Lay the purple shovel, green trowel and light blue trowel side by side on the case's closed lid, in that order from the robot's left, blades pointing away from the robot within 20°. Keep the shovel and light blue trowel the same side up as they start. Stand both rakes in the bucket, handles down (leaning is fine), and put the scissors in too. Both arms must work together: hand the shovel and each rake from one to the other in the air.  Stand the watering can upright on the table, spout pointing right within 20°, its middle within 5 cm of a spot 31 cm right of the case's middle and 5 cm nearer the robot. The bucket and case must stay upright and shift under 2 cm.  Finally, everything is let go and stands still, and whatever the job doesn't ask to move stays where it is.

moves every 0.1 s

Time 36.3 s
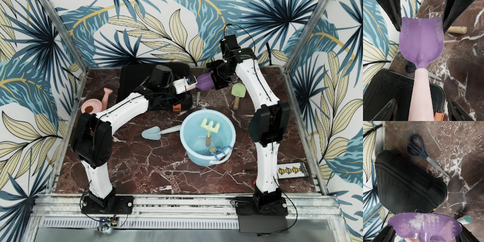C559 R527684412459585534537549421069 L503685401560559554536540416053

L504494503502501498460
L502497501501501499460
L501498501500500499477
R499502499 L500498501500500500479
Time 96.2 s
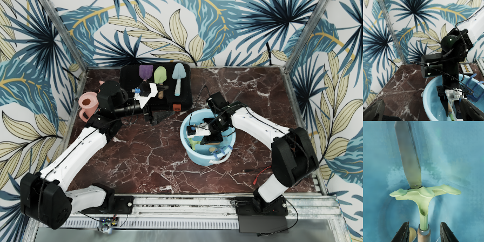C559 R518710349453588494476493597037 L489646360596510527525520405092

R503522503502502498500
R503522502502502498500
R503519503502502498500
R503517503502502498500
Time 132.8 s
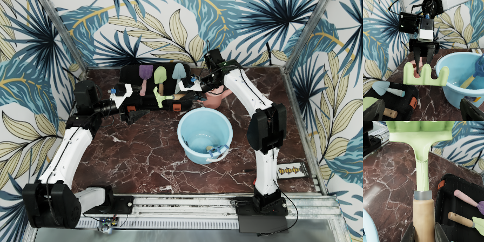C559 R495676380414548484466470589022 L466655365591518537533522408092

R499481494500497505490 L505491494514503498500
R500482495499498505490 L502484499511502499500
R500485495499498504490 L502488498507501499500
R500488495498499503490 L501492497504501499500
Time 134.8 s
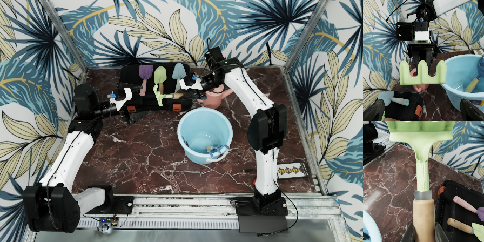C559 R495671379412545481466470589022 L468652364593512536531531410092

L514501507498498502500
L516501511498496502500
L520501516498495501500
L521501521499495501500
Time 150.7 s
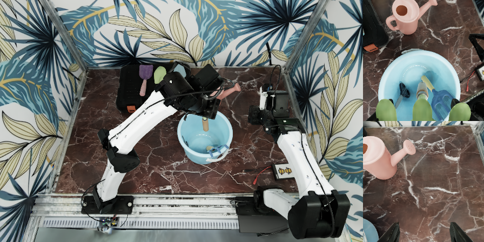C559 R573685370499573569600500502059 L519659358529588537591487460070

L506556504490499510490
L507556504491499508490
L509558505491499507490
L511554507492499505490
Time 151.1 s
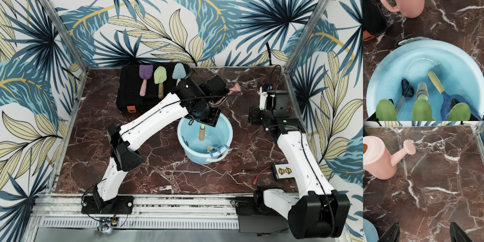C559 R573685370499573569600500502059 L520676359518594529592494461070

L513549509493498505490
L511547508492498506490
L510540506492498507490
L507531504493498506490
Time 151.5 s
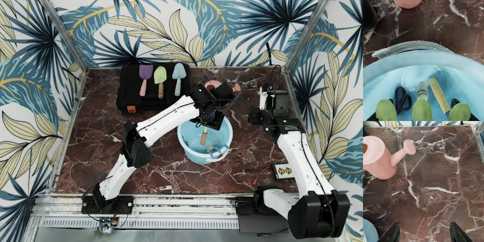C559 R573685370499573569600500502059 L525691363512596524592498462070

L502522501494498504490
L496519497494498504490
L494516495495498503490
L494516495495498503490
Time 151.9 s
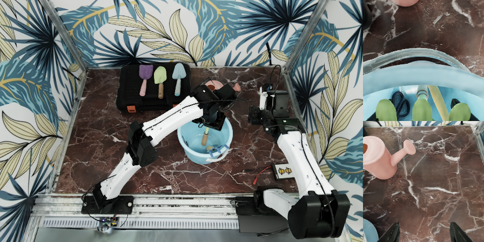C559 R573685370499573569600500502059 L526696364510597521592499462070

L494515495496499503490
L496507496497499501490
L497504497
L496501497
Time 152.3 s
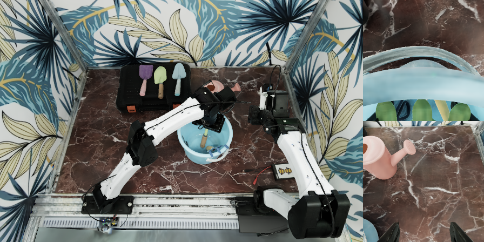C559 R573685370499573569600500502059 L526698363508598520592500462070

L496500496498499500514
L495500496497499501512
L495499496498499501509
L496497497
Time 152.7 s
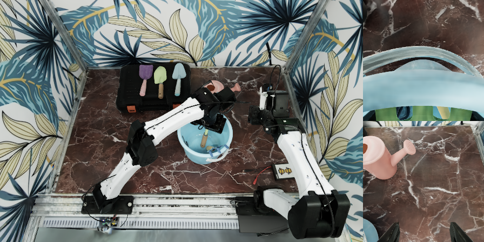C559 R573685370499573569600500502059 L526699363508598519593500462082

L497497497
L497497497
L498489498500499499500
L499479498
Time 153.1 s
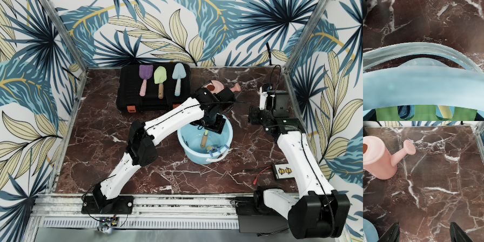C559 R573685370499573569600500502059 L525699363507598518593500463082

L499459500504500494500
L500445502507500490500
L485445501508500491500
L473439502510501491500
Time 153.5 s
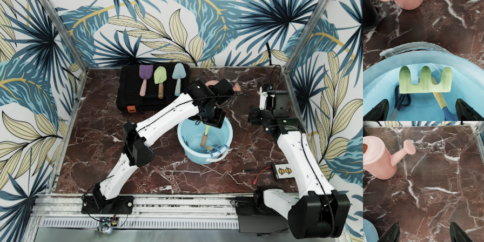C559 R573685370499573569600500502059 L522684362514596523593495464082

L451441505511501492500
L440445510512502493500
L432461514514503495491
L432472517516505496491
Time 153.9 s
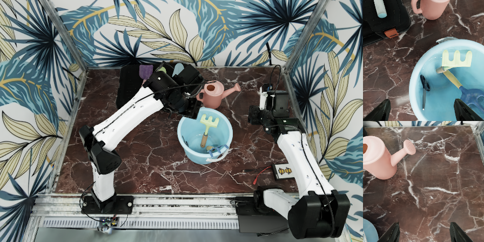C559 R573685370499573569600500502059 L498668363519593532594492466075

L432489518518507497488
L434496522521509496493
L436506525525509495490
L440510529528510494493
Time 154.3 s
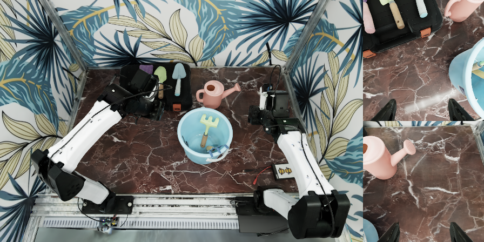C559 R573685370499573569600500502059 L469671364521588544594495466062

L454509529527511495500
L467503531526512495500
L491494528521512496500
L506490522516511497500
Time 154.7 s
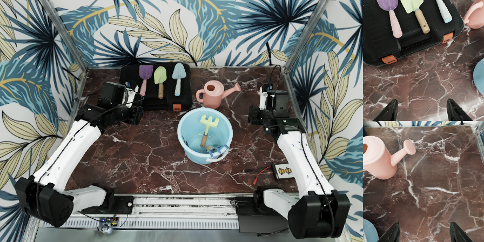C559 R573685370499573569600500502059 L453676368524579556593497463060

L514486518512510498500
L512489514509507499500
L509492511507505500500
L508494510505504500500
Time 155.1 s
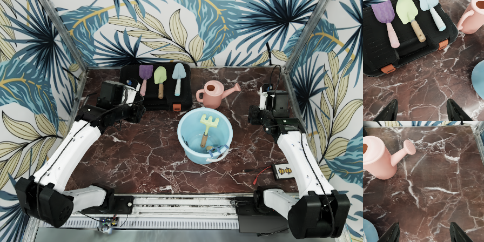C559 R573685370499573569600500502059 L455674371528575560591499459060

L507495508504503500500
L505497506502502500500
L504499504
L502500503
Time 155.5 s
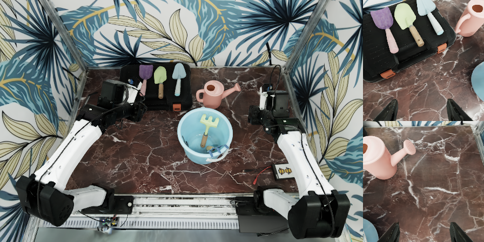C559 R573685370499573569600500502059 L456674372530574561590500456060

L501499501
L500497501
L499497501
L500497501
L499498500
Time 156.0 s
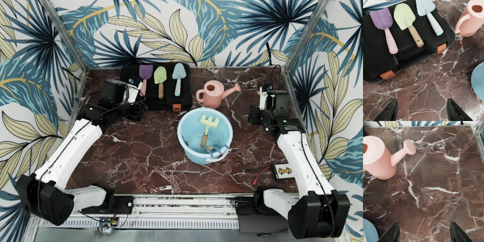C559 R573685370499573569600500502059 L457673372530573561590500456060

hold
hold
hold
hold
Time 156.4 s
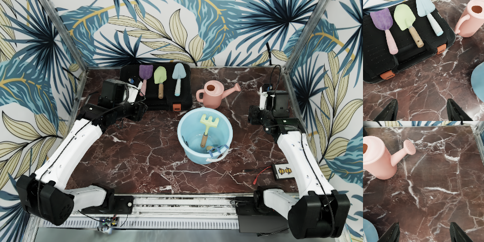C559 R573685370499573569600500502059 L457673372530573561590500456060

hold
hold
hold
hold
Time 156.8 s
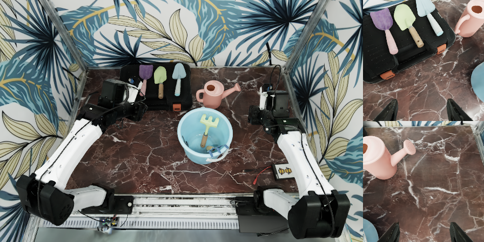C559 R573685370499573569600500502059 L457673372530573561590500456060

hold
hold
hold
hold
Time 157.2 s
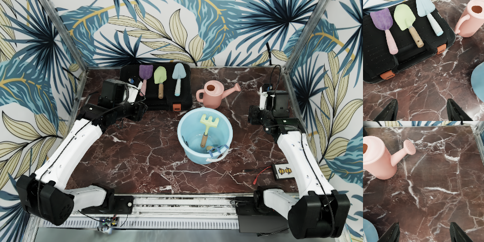C559 R573685370499573569600500502059 L457673372530573561590500456060

done
